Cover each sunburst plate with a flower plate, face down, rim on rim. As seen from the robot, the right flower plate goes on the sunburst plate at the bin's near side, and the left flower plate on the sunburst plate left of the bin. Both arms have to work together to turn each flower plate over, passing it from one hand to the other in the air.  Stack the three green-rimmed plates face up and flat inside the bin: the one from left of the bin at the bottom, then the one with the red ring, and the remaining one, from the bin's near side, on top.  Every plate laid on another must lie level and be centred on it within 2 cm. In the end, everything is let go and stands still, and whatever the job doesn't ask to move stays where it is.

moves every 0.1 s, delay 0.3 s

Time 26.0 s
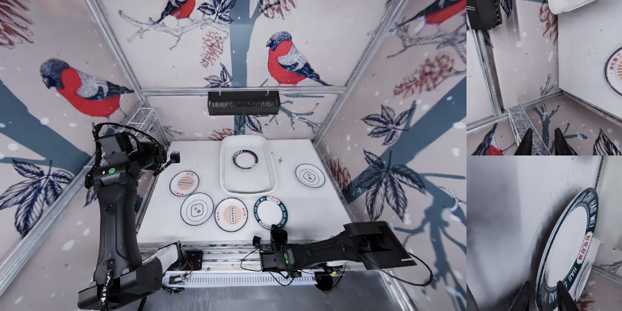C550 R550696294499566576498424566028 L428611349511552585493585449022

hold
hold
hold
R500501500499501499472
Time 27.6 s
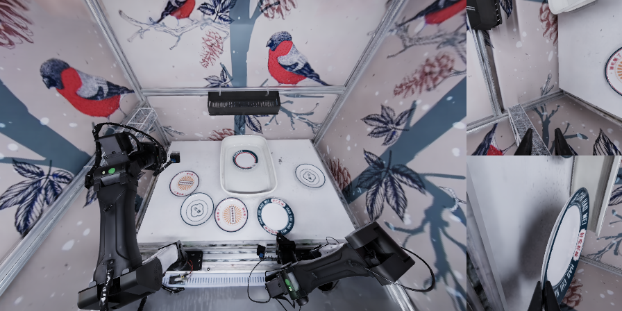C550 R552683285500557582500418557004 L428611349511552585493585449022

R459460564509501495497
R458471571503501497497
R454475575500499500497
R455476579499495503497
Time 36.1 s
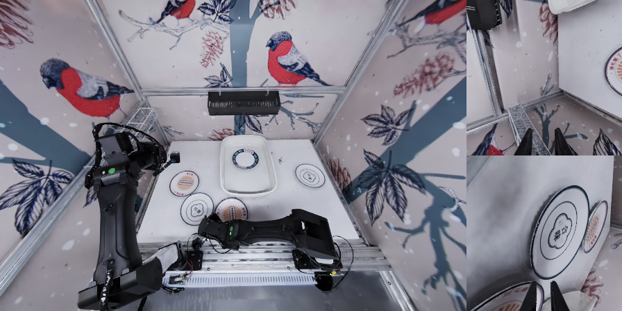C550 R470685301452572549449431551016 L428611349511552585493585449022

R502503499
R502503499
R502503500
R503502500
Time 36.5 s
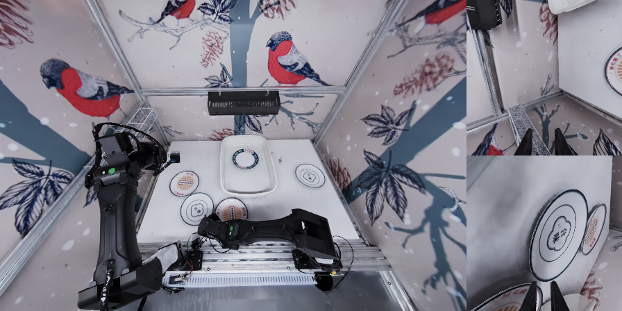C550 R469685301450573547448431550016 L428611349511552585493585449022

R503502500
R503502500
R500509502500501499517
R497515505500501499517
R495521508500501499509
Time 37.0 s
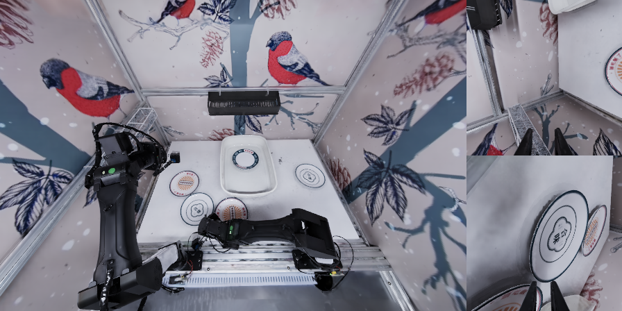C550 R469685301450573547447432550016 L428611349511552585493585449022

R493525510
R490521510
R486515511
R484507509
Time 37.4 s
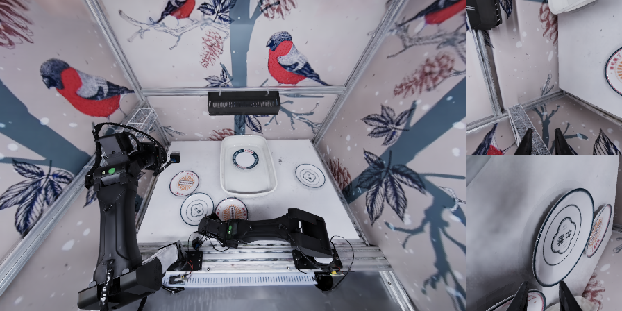C550 R469689302452574547447432551032 L428611349511552585493585449022

R483501508501499503500
R489500505
R492498503
R494498501
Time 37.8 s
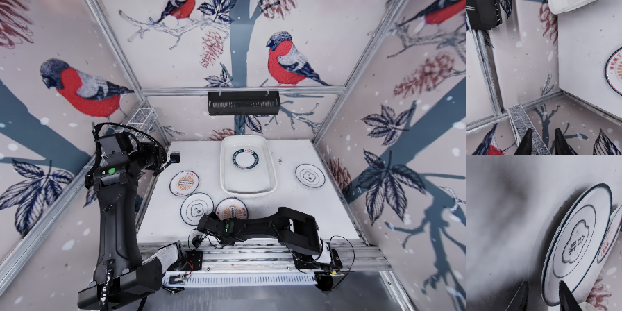C550 R467695305452574547446433551032 L428611349511552585493585449022

R494498501
R494498501
R494498501
R495498501
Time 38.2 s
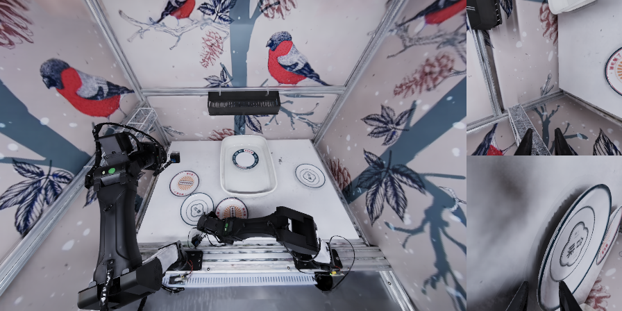C550 R466696306452574547446433551032 L428611349511552585493585449022

R497498501
hold
hold
hold
R499501500500500500468 L500500500500500500540
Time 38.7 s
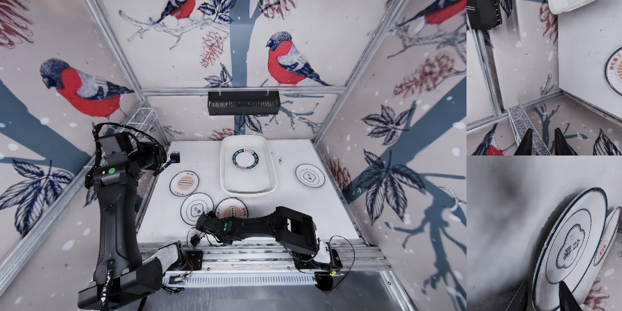C550 R465695306451573547447432550032 L428611349511552585493585449022

R499501500500500500468 L500500500500500500540
R498498502501500501489 L500500500500500500540
R499497502502500501495 L500500500500500500522
R498486503505501506495 L500500500500500500512
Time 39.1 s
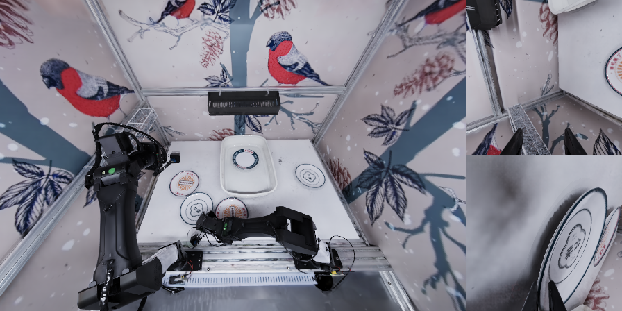C550 R464695306451573547447432550009 L428611349511552585493585449051

R496475504508502511495
R501470502506504514496
R508467499502506515496
R512460499496509517497
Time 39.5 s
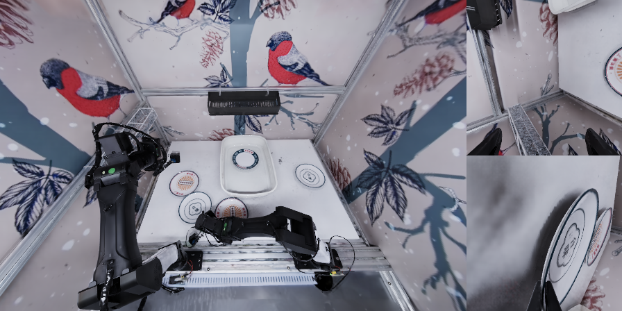C550 R462693307447570549450428549005 L428611349511552585493585449083

R511453500491512519497
R509446501484515523497
R509444501478516524497
R513445502469521525497
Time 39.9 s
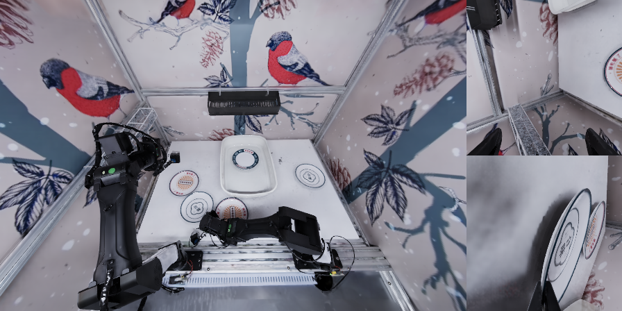C550 R465691307445566551457426551005 L428611349511552585493585449083

R518449504462524524497
R516451506456528523497
R511448508454529523497
R503443513453531524497
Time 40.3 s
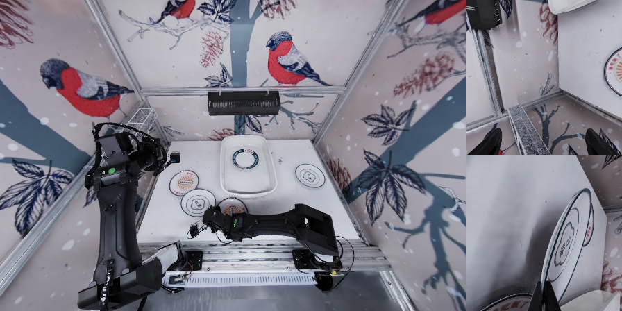C550 R468680307441566545480433572005 L428611349511552585493585449083

R501442516453532523497
R501445518452532522497
R500450519452532520497
R500461518452531518497
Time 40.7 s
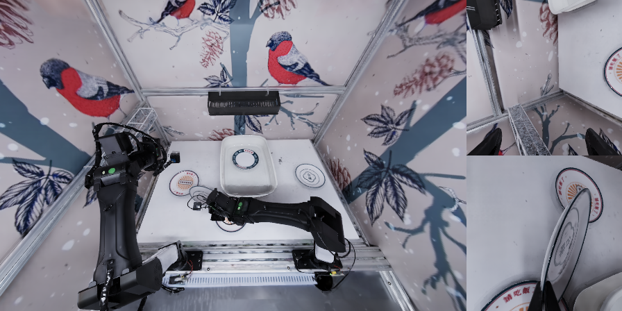C550 R471670314441573533515470594004 L428611349511552585493585449083

R500471517451530516497
R501478515450529515497
R502478514449529515497
R502475513450529516497 L502501492500490493500
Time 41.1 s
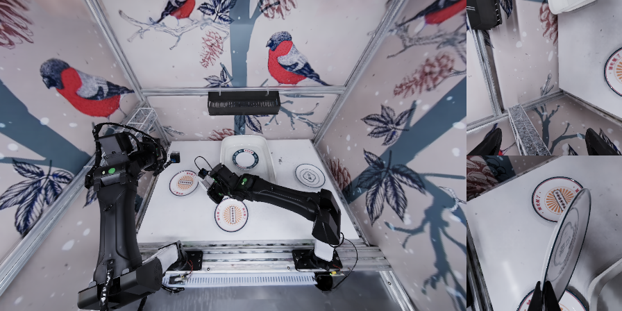C550 R471654325435572523549517586004 L428611349511552585493585449083

R501472513450528516497 L504503485499481486500
R501472512449527516497 L511510471499469476500
R500473512449526516497 L515513460500460469500
R501476512448525515497 L519519453501457464500
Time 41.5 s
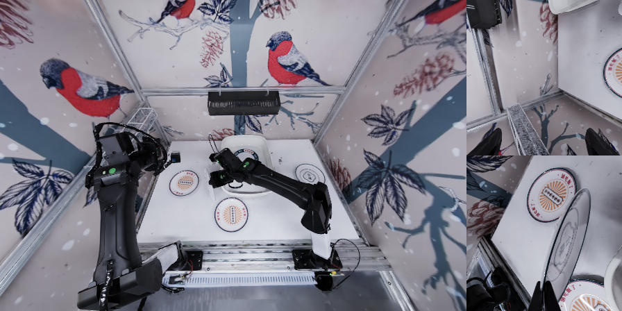C550 R472651334431571511567557548004 L429612349511552585497585448083

R501476512447524514497 L518522452502456461500
R500476513448522513497 L516525458505459458500
R501475513450520513497 L513526464508461457500
R501476511456516512497 L510528475513462460500
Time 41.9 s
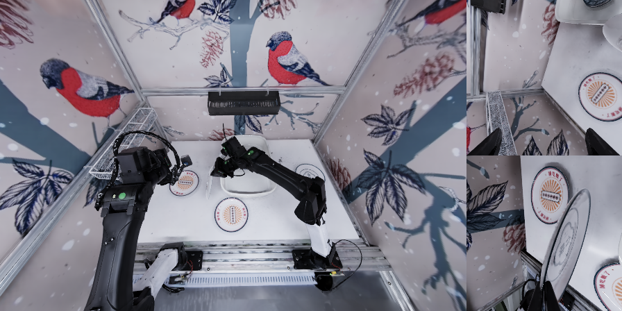C550 R474647343424564501564576495004 L441616336502552585533580450083

R502477509461514511497 L508524484517463464500
R501478507471509509497 L510523498520467469500
R500478507479506509497 L511517506523470472500
R499480501488502507497 L512513515520480480500
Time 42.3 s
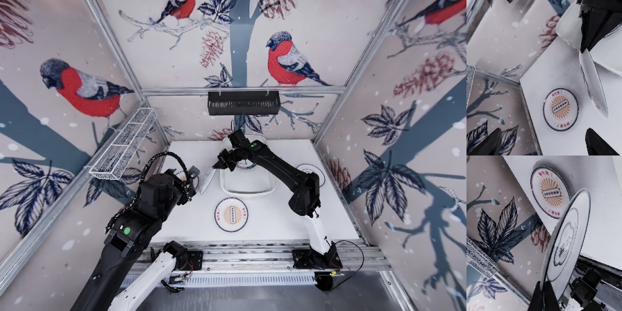C550 R476644352417556494550569447004 L454625323501548588570562465083

R499483495492500506497 L513511522516489486500
R497484492496498505497 L501515525510491494500
R496484491498497505497 L491522525505493500500
R497485492499497505497 L489514517503495502500
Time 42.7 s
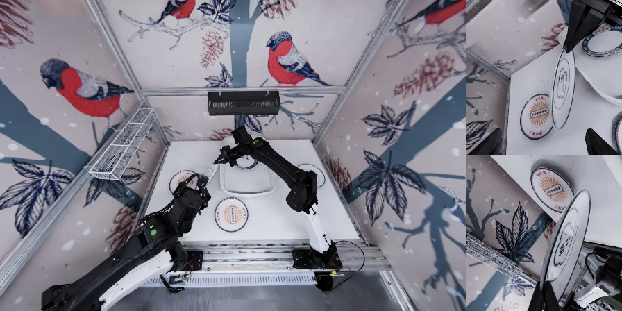C550 R477643357414551493540559430004 L463636323496538592585550483083

R497485492499496505497 L495505510503498501500
R497485493500497505497 L501497505503500500500
R498487495501498504497 L500498503
R499489497502499503497
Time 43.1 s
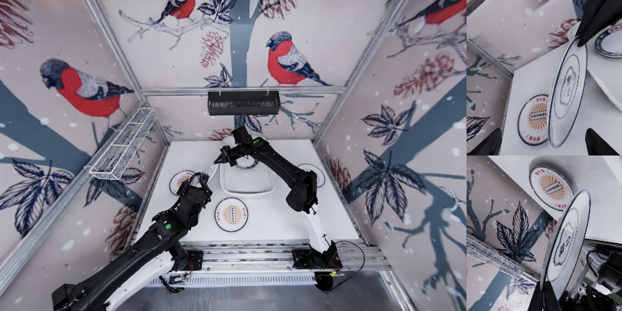C550 R477642357414550492540557428004 L460643330489536593586550491083

R500491499
R501493499
R502494499 L499502500
R502494499 L498502500
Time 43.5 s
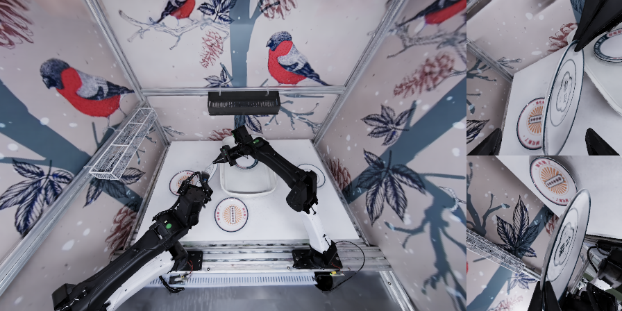C550 R476641356412547490539557428004 L461642330490534594587549491083

R502495498 L498501500
R502496498 L498500500
R501498499
hold
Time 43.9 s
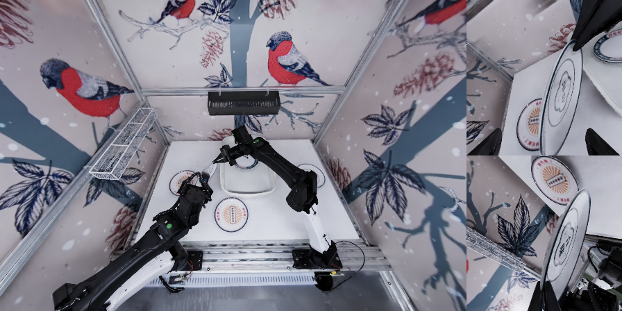C550 R476640356412547490539558428004 L461642331490533594586549491083

R500503501
R500504501
R500504501
R500504501
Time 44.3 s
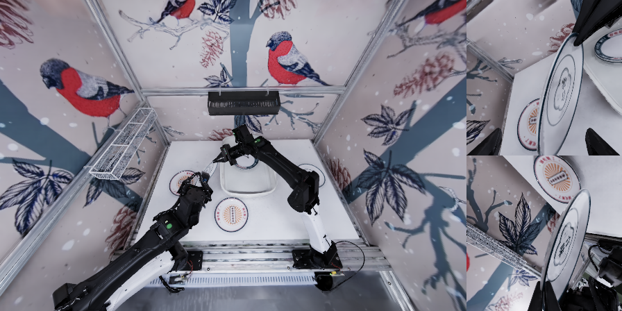C550 R476638356412546490538559429004 L461642331490533594586550492083

R500504501
R500504501
R500503501
R500503501
R500503500 L497501499500500496460
R500503500 L494502498499500492460
R500503501 L495502498499501492460
R500503501 L498504498499501494460
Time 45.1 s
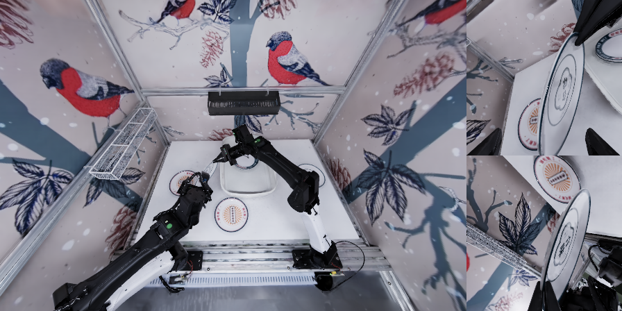C550 R476638356412546490538559429004 L461642331489533594586550492074

R500503501 L502505498499502496465
R500503501 L502506499498502497487
R500504500 L499503499
R500504500 L499503499
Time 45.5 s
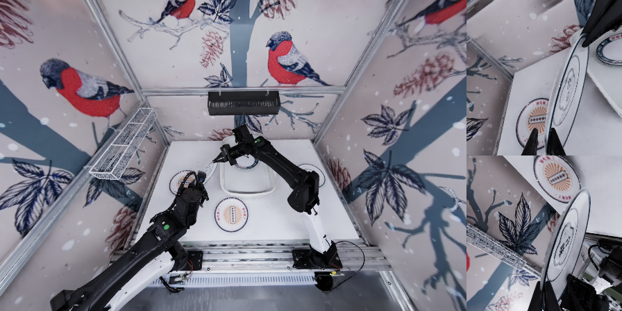C550 R476638355412546490538559429004 L459641331491533594589546493008

R500503500 L499503499
R500502500 L499503499
L499502499
L499502499
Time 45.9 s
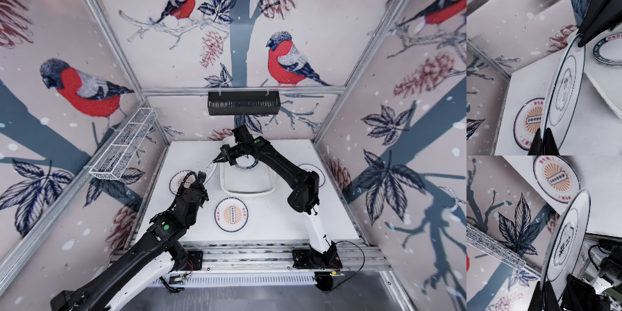C550 R476638355412546491538559429004 L460642330492534594589545491004

L498502499
L498501500
L499501500
L499502500
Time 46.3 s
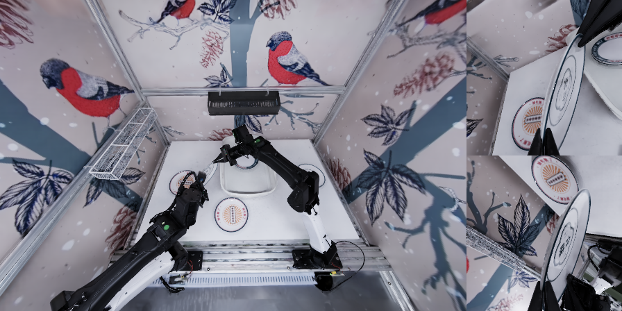C550 R476639355412547491539558428004 L460643330493535593589544491004

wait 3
R499499501501499501523
R500499501501499501523
R509495501500500500516
R519493503498501498500 L502491502504501500496
R534491504498504495500 L499487504505499502496
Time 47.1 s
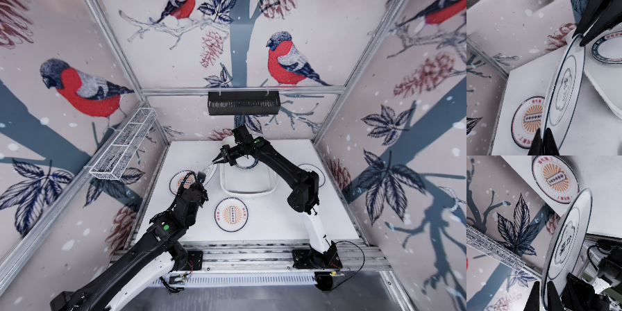C550 R476638355412546490539560430018 L459644330492537593589544490004

R546488504498506493500 L495488505505496505496
R561489504501513488500 L484490510503490516496
R572491504504520484500 L473489514502484524496
R581503501505527481500 L463489518498477534496
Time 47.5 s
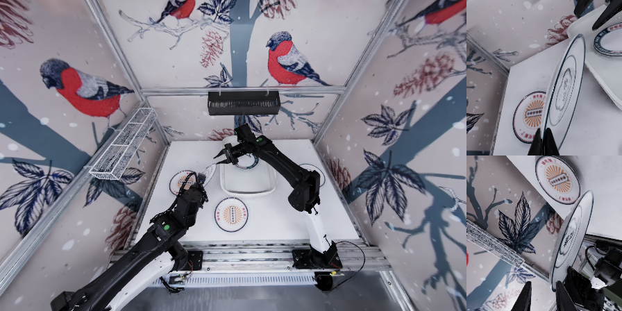C550 R480638357412546490539561431026 L458646329490538592588546491004

R585513502506531480500 L456485520498472539496
R587524501507534480500 L456480521497470540496
R587528504508537481500 L458478521496469540496
R588532503509539482500 L465484521495473534496
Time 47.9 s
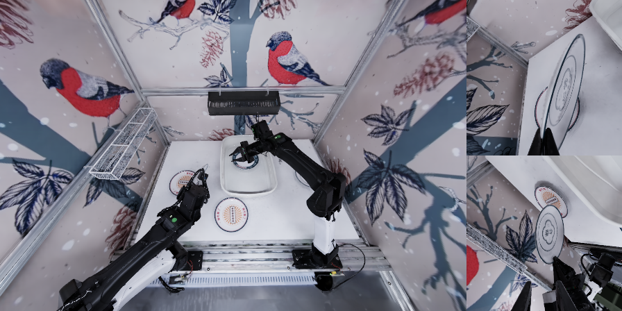C550 R501636358417555506535560428026 L450649333466537586574567500004

R590532503510541483500 L471491522494476529496
R590530502511541483500 L481503521492483520496
R591529501511542484500 L489510522491489514496
R591529499512541485500 L496503515495494508496
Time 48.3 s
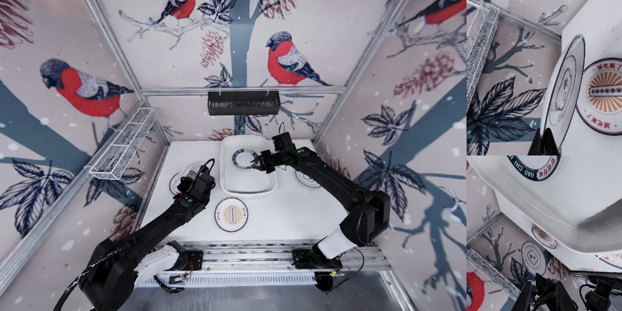C550 R527645354434567533523560424026 L437652341432525569540591507004

R593530496513541486500 L499495508499496505496
R593529495514542486500 L499488503502497503496
R593527496515542486500 L499487503502498503496
R594524497516543486500 L499490501502498503496
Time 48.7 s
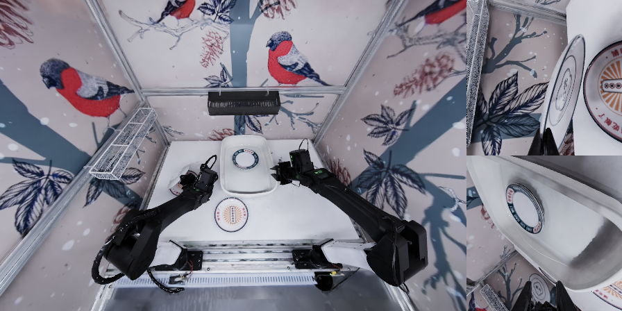C550 R552655351459570558507566425026 L434658346422522559528596500004

R596522496517544486500 L499491501501498503496
R592521494518542487500 L499492501501498503496
R586519492518540488500 L499494501
R569523496515532491500 L499497500
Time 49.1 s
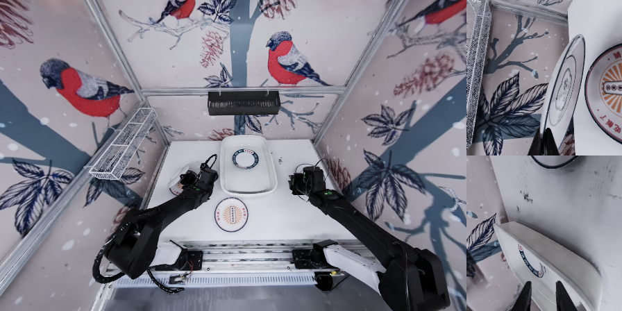C550 R578666348491565576492575435026 L434657347422521559527596501004

R554525500512524493500
R539535501503517495500
R531540498497513497500
R522525498498510498500
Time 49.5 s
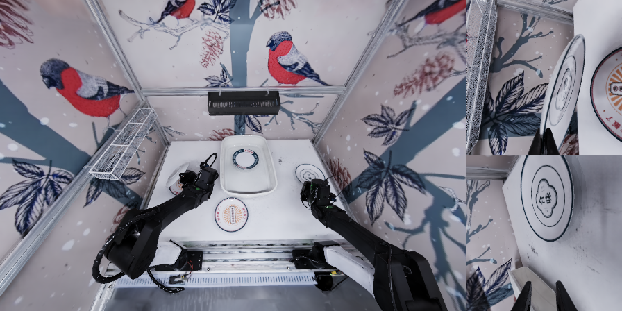C550 R600677345522555580482583448026 L433655347421519558525597502004

R516510496500508498500
R511500495502506498500
R509501493501506498500
R509503492500506499500
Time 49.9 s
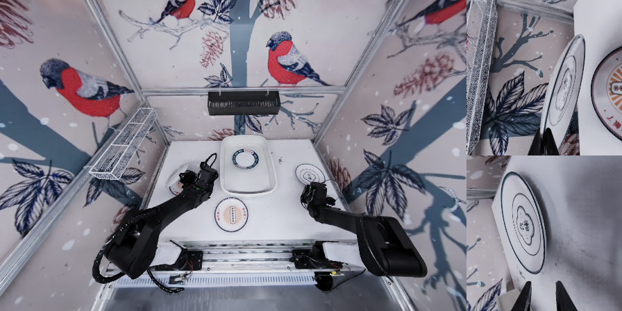C550 R607689346529558576479582446026 L433655347420519558524597502004

R509505490499506499500
R509505491498506499500
R507503493499505499500
R505501496500504500500
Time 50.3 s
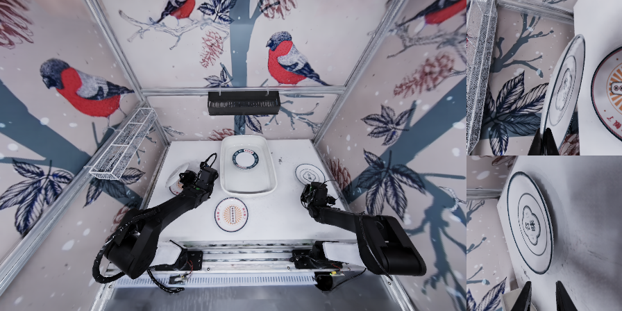C550 R608688347530556577480583448026 L433655347420519558524597502004

R503501497
hold
hold
hold
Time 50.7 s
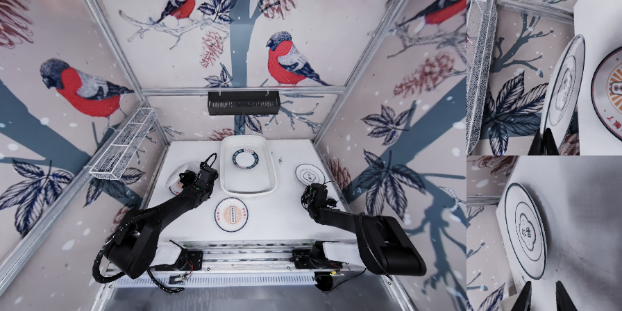C550 R609689345534556576478583448026 L433655347420519558524597502004

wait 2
L503513505496499502496
L505526509493498505496
L506534512490497507496
L505534510491497508496
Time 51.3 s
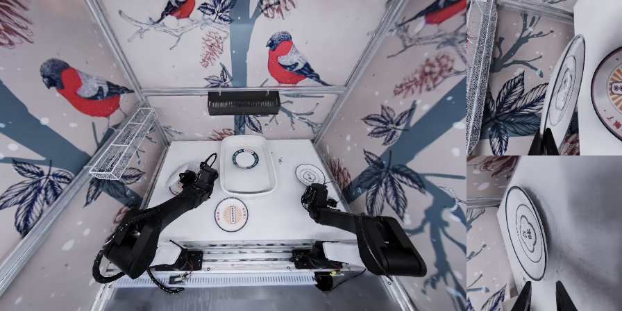C550 R610689345534556575477583449026 L433655347420519558524597502004

L503520507495497506496
L501510504498497505496
L501503502500498503496
L501505501
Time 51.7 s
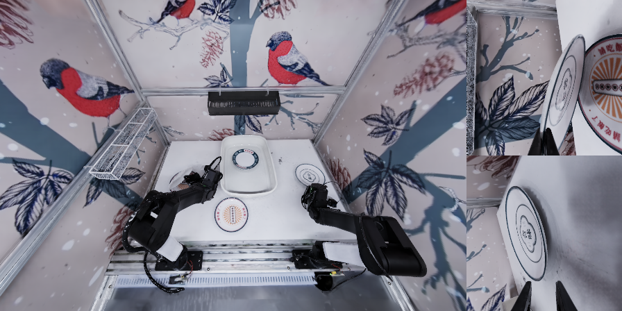C550 R610689345534556575477583449026 L435668351419521554518598489004

L500504499
L500504499
L500503498
L500503498
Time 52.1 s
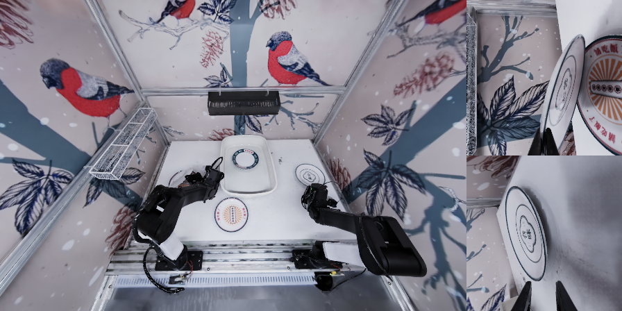C550 R610689345534556575477583449026 L435669353417519553515598489004

L500503498
L500503498
L500503498
L500503498
L500503498
L500502498
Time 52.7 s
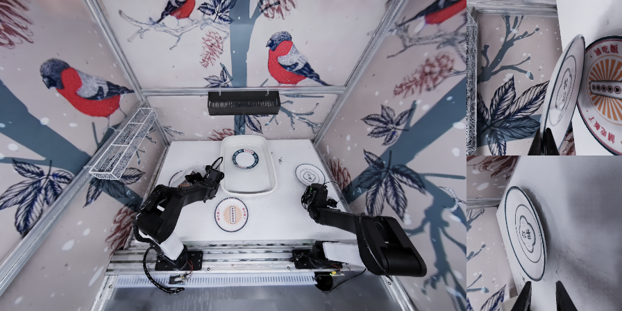C550 R610689345534556575477583449026 L435669353417518552515598490004

L500502498
L500502498
L500502498497500501496
L500502499
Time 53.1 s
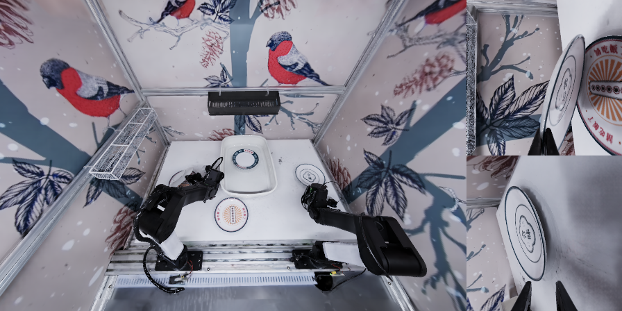C550 R610689345534556575477583448026 L435669353417518552515598491004

hold
hold
hold
L500496501495500493540
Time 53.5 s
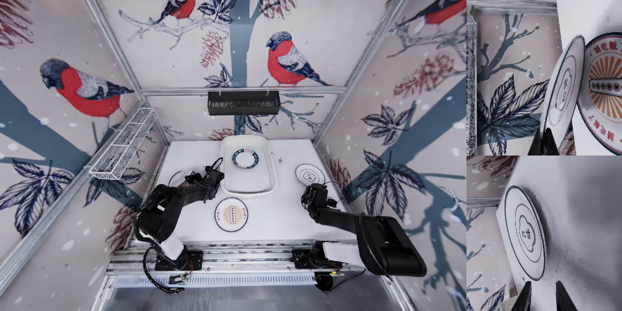C550 R610689345534556575477583448026 L435669352416518552515598490004

L499491501491500486540
L500493501488500477540
L499497497485498470540
L502513491483498467534
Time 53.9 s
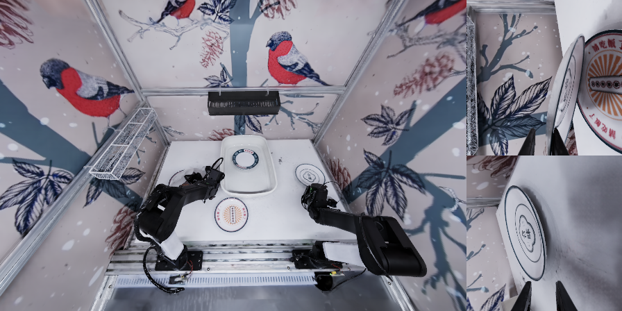C550 R610689345534556575477583448026 L435669352416521551516598486030

L506527488481498465514
L510541485481499466500
L513545487482499466500
L515544491486499471500
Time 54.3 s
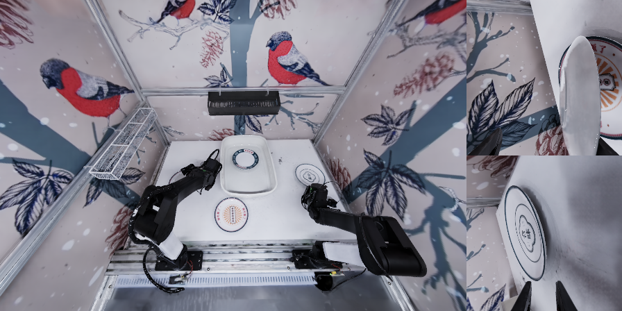C550 R610689345534556575477583448026 L435669354424547544539588473083

L517543495489500475500
L517535497494500483500
L515528498498500489500
L510520500501500493500
